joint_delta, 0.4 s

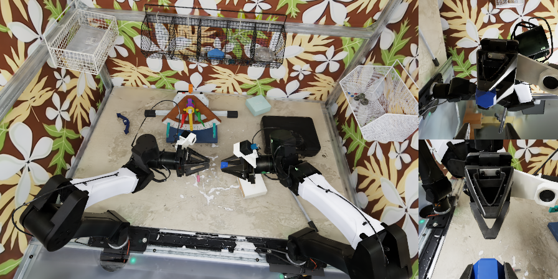R joints 27 64 42 -8 -59 -28, 196 -40 230, 0 96 -26, 100 0 0, 27. L joints -29 72 26 47 60 -90, 198 25 231, 0 -100 0, 0 0 100, 33. Camera -158 2 876, 57 2 -82, 8 -100 3

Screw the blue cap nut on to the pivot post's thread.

R500500505499500500473 L500500500500500500501
